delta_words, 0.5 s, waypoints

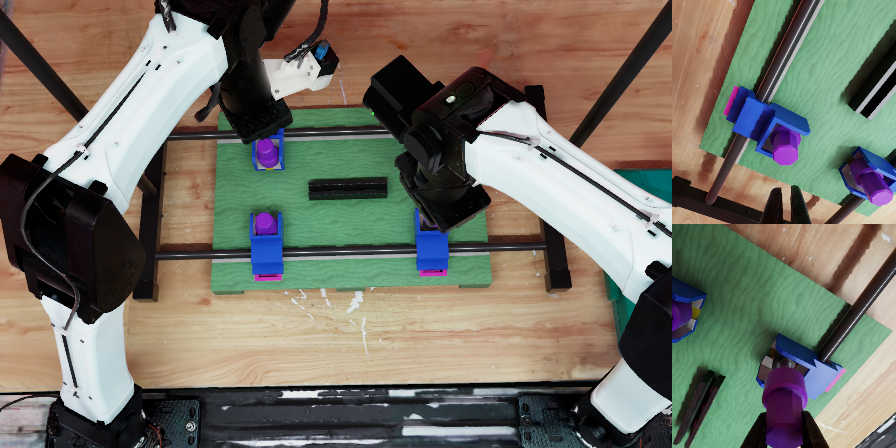R 102 727 267, 4 100 2, 51 -1 -86, 21. L -120 714 374, 3 100 2, 50 1 -87, 3. Camera 846, -3 95 32, 100 3 0

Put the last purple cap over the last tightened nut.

R left 2 down 11 tipaway 0 close 11 L right 0 open 1
